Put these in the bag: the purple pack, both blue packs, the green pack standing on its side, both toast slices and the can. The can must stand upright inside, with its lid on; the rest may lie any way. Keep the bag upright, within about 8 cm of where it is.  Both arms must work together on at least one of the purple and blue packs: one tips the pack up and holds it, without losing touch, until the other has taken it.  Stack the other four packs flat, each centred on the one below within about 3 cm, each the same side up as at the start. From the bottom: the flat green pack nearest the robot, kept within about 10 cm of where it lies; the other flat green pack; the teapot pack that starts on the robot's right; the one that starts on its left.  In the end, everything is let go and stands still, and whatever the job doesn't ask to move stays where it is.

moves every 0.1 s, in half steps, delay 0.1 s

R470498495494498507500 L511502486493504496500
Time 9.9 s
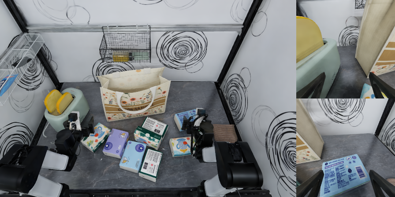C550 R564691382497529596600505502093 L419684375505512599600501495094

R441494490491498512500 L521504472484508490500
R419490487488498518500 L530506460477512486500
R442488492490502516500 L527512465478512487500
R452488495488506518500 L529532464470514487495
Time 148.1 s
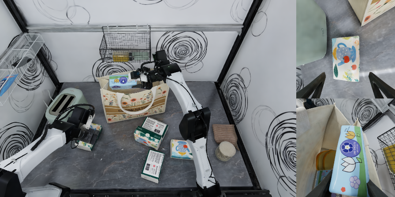C550 R479655408415551515486451586049 L425692355492590543595520476093

R467586492482512471500
R475584494488512471500
R478586497490508473500
R484586498489506475500
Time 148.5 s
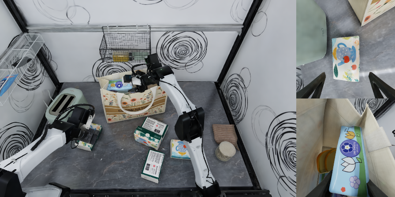C550 R475660408421559518485453587049 L425692355492590543595520476093

R485582501491502477500
R484578498490500481500
R487568495493498484500
R489562493493498484500
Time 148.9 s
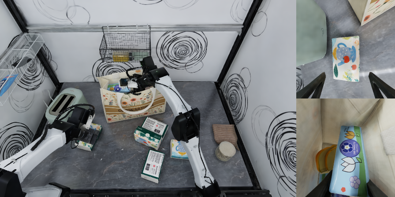C550 R473667408427566520483454587049 L425692355492590543595520476093

R491558496495498486505
R489560495495498486500
R487562495495498486500
R489560495493498488500
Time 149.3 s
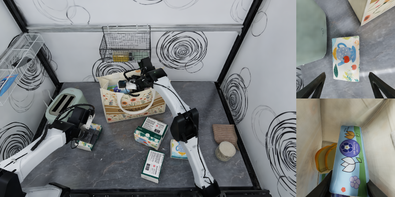C550 R472668408429568521481453586049 L425692355492590543595520476093

R491558496492498490500
R493554496490498491500
R495546497492498492500
R495542495491498494500
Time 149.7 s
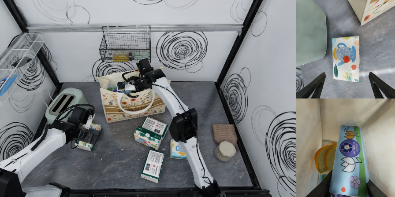C550 R472670408431569522480454586049 L425692355492590543595520476093

R496542493491496494500
R496538493493498494500
R495528495493498496500
R497516495
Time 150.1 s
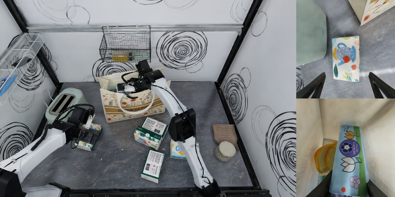C550 R472674408433571520479456587048 L425692355492590543595520476093

R497508495
R499502494
R499498494
R499498494
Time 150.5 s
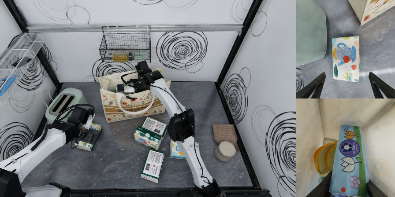C550 R471676409433572519479457588048 L425692355492590543595520476093

R499498494
R499498494
R499498496
R499496496
R499496496
R499496496
R499496498
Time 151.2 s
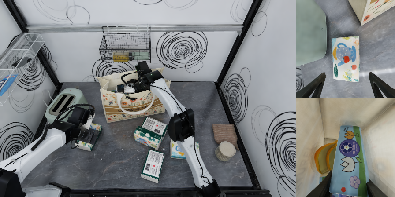C550 R471676408433572519478458588048 L425692355492590543595520476093

R499496498
R500492498
R500492498
R500492498
R500494498
R500494498
R500494500502500500518
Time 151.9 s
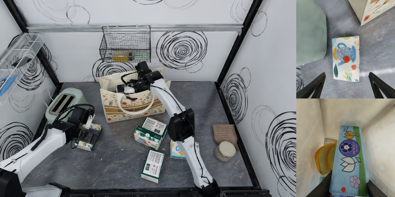C550 R471677408433572518478458588048 L425692355492590543595520476093

R500492500502500500518
R502492500502500500511
R501492502
R501492502
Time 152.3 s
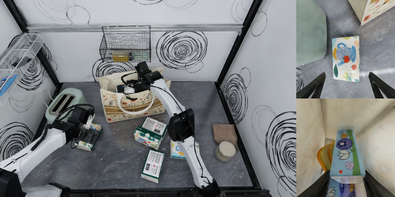C550 R471677408433572517478458588065 L425692355492590543595520476093

R501492502
R512468501500504508500
R521446499496506518500
R527424498493504531500
